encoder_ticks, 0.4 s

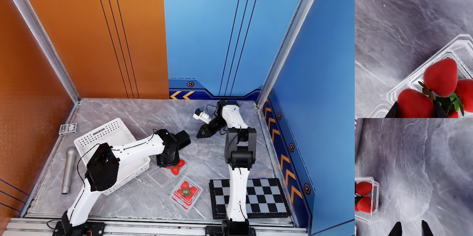R joints 1 134 113 -73 -40 -47, 438 -196 80, -6 63 -77, 72 -51 -47, 23. L joints -52 131 111 -68 -7 -64, 291 -38 47, 11 6 -99, 19 -98 -4, 35. Camera -141 -108 920, 64 3 -77, 3 -100 -1
2059,3569,3333,1212,1596,1510,23,1455,3540,3307,1271,1966,1324,35

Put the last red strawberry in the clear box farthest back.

2059,3569,3333,1212,1596,1510,22,1450,3547,3298,1277,1969,1325,28
